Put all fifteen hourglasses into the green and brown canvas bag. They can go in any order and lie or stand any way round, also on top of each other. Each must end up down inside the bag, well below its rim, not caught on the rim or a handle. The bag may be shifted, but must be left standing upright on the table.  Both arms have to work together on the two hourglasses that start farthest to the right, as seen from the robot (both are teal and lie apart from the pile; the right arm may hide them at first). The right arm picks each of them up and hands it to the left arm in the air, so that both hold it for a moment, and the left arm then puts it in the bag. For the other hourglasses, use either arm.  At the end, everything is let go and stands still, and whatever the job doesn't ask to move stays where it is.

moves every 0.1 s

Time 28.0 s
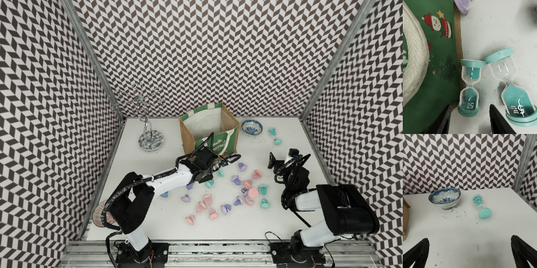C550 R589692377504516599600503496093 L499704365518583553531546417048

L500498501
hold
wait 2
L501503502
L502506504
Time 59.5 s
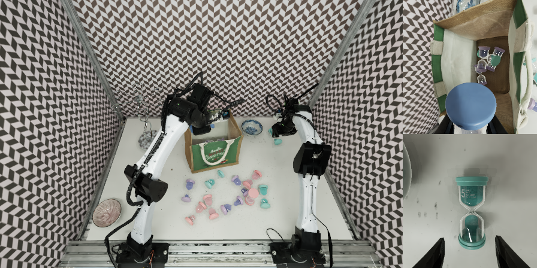C550 R601709416496598521598500518056 L500653388525584548517545412035

R501521506499500500500 L519567532488501501490
R501516506500500500500 L505566526486498501490
R501515506 L498559516485497501490
R501513506500501500500 L497553509485496501490
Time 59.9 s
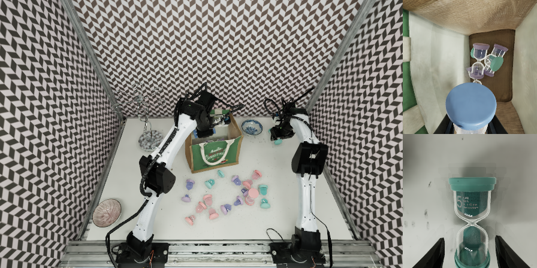C550 R601716417496598518598501518056 L501671396521590538516535408035

R501508505 L498556502483496502490
R501505505 L498560495481495503490
R500501504 L498561489479495504490
R500502503500501500500 L497561485478495504490
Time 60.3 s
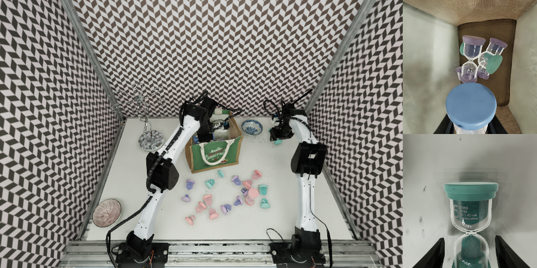C550 R601718418496598519598501518056 L501685396517595526518523404035

R500502501 L496563482476495503490
L496561480475495501490
R500499498 L495554481477496500490
R500496499 L495549481478496499490
